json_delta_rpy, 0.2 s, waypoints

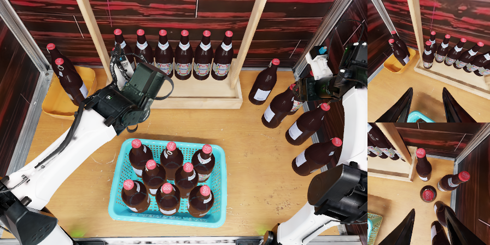R 444 -415 267, 56 9 -82, 17 -99 1, 57. L 419 123 310, 79 28 -54, 36 -93 4, 56. Camera -7 -12 867, 48 -4 -88, -1 -100 3

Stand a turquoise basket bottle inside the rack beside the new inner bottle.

{"right": {"rotation": {"roll": 0.0, "pitch": 0.1, "yaw": 0.0}, "grip": 0.60}, "left": {"position": {"x": -41.1, "y": 1.5, "z": -9.2}, "rotation": {"roll": 0.6, "pitch": 5.0, "yaw": -0.6}, "grip": 0.60}}
